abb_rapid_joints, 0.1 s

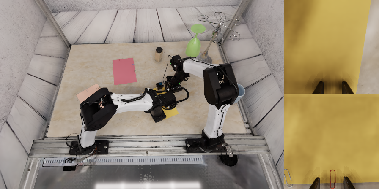R joints 18 115 77 -54 -22 -92, 318 -135 23, -14 35 -93, 94 34 -2, 33. L joints -66 115 78 -42 0 0, 167 -67 15, 8 -15 -99, -91 -41 -1, 23. Camera -122 9 825, 47 1 -88, -1 -100 -2
T_ROB_R: MoveAbsJ [18.5,115.2,76.6,-54.2,-22.4,-92.0], vmax, fine, tool0;
T_ROB_R: g_MoveTo 33.2;
T_ROB_L: MoveAbsJ [-66.2,115.3,77.9,-42.4,0.4,0.1], vmax, fine, tool0;
T_ROB_L: g_MoveTo 22.8;

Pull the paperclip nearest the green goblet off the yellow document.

T_ROB_R: MoveAbsJ [17.7,115.9,74.3,-51.0,-22.5,-92.8], vmax, fine, tool0;
T_ROB_R: g_MoveTo 33.8;
T_ROB_L: MoveAbsJ [-66.2,117.8,76.5,-43.9,0.7,0.5], vmax, fine, tool0;
T_ROB_L: g_MoveTo 21.8;
